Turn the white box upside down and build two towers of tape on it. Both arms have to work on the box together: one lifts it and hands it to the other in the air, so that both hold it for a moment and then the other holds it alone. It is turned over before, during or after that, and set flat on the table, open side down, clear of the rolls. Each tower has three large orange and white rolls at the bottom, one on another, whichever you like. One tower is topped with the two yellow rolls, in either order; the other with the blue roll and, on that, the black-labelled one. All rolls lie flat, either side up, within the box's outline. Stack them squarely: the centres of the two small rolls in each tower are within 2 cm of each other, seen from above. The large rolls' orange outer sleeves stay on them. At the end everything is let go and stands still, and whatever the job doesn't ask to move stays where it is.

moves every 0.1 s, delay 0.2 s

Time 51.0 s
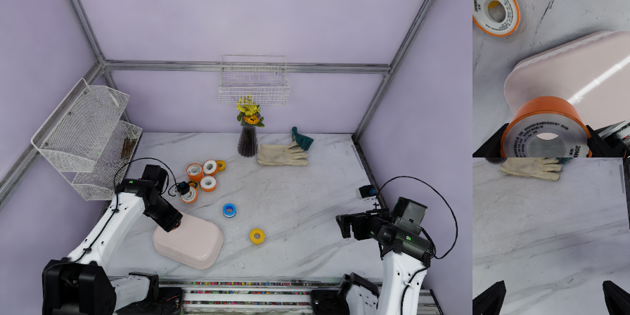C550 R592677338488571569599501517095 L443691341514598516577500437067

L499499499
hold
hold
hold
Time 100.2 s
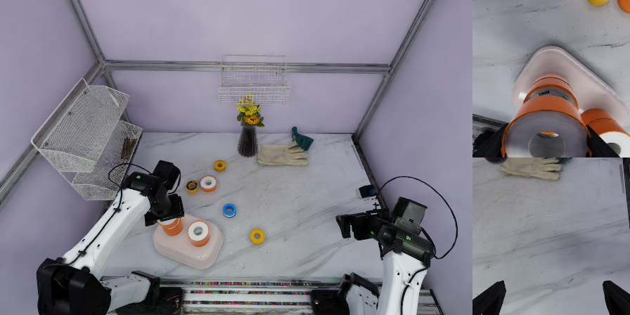C550 R592677338488571569599501517095 L442685339493598518595501530067

L501508505
L501506505
L501504504
L500501504
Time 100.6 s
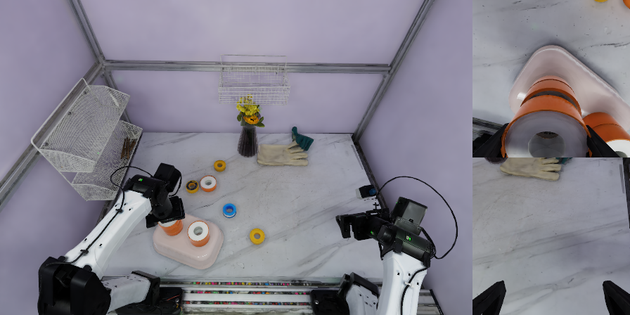C550 R592677338488571569599501517095 L442688339493598518595501530067

L500500503
L500500503
L500500503
L500500502
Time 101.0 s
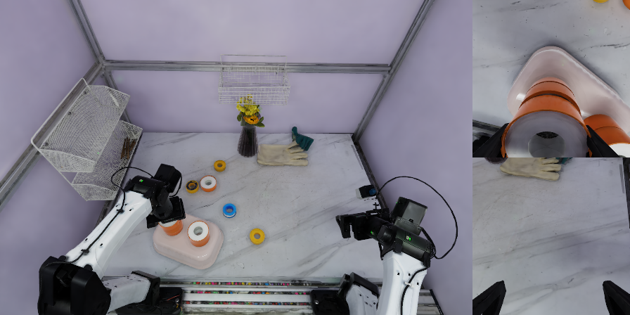C550 R592677338488571569599501517095 L442688340493598519596501530067

hold
hold
hold
hold
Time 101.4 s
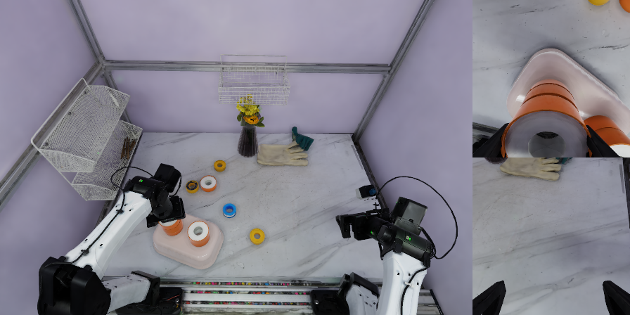C550 R592677338488571569599501517095 L442688340493598520596501529067

hold
L501500500500500500530
L501500500500500500530
L501500500500500500519
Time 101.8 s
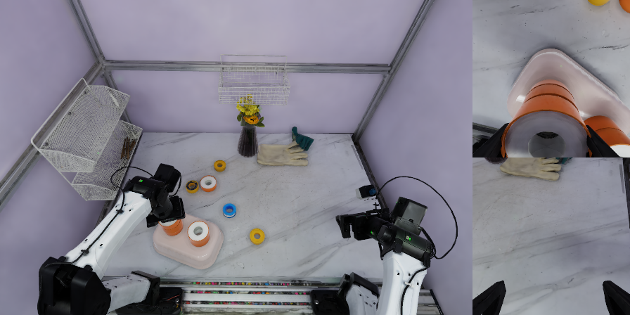C550 R592677338488571569599501517095 L442688340493598520596501529076

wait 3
L500490500
L500480500
L501462503500504500500
L502449506500509500500
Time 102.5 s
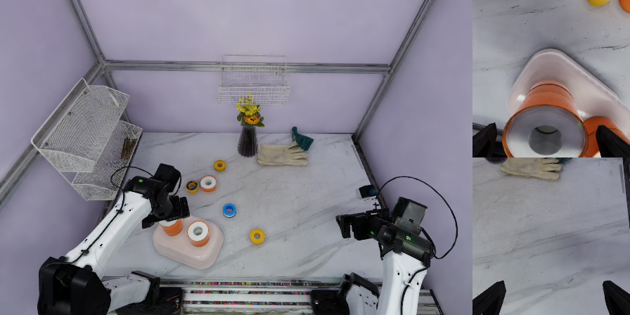C550 R592677338488571569599501517095 L442686340493598520596501529095

L509464519498517500500
L515485528495523501500
L518513535493527502500
L520524540495529501500
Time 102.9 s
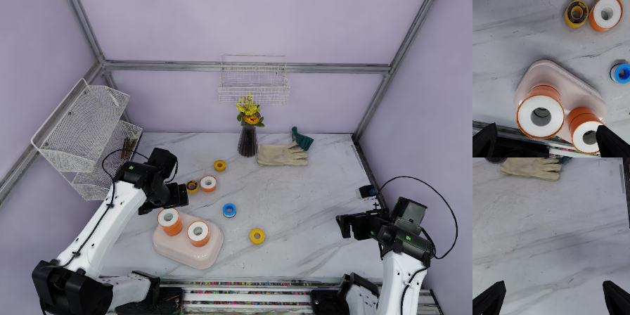C550 R592677338488571569599501517095 L444673347497597525598499517095

L522527545499530500500
L524525551502531498500
L525524555504531498500
L526524557505531497500
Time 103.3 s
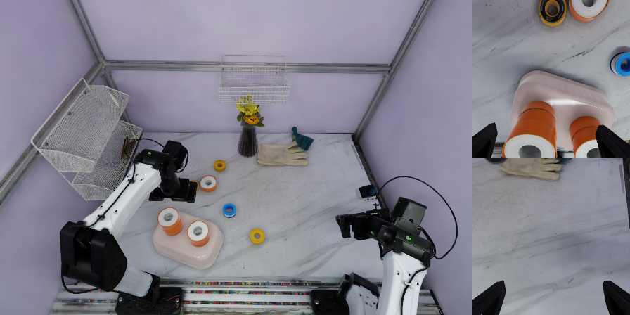C550 R592677338488571569599501517095 L451684360500599516599502487095

L526524557504531497500
L526525556504531497500
L526526556504531498500
L525527553503531498500
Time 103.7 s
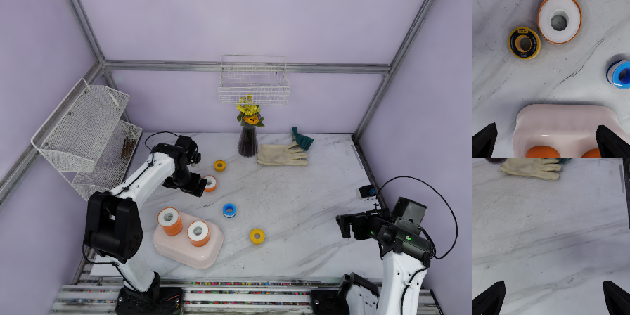C550 R592677338488571569599501517095 L457692373506599516593501462095

L524527551502530498500
L524527547502529497500
L520522537501525497500
L517518528501520498500
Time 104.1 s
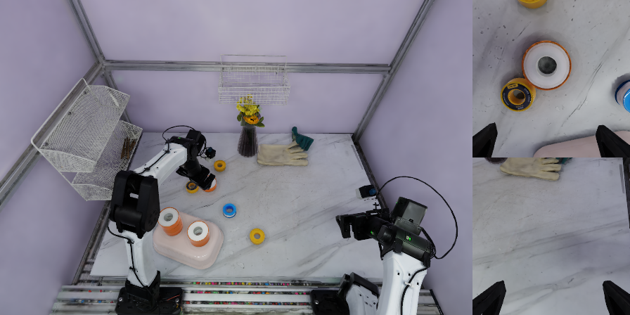C550 R592677338488571569599501517095 L463701389510598515579501439095

L512510516500514498500
L508506508499509498500
L505505502499505498500
L505505501498503498500
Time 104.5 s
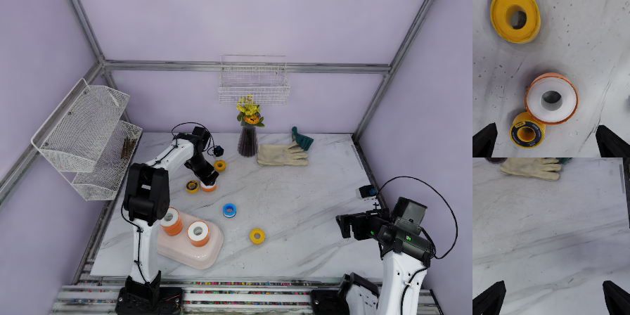C550 R592677338488571569599501517095 L466704396513598515569502427095

L505506500498502498500
L505506500498502498500
L504506501
L502505501
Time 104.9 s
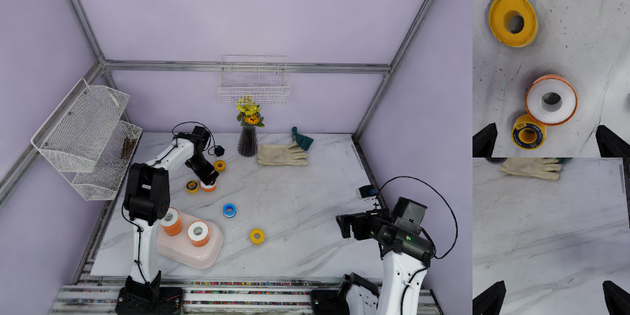C550 R592677338488571569599501517095 L467705396514598515567501426095

L501502500
hold
hold
hold
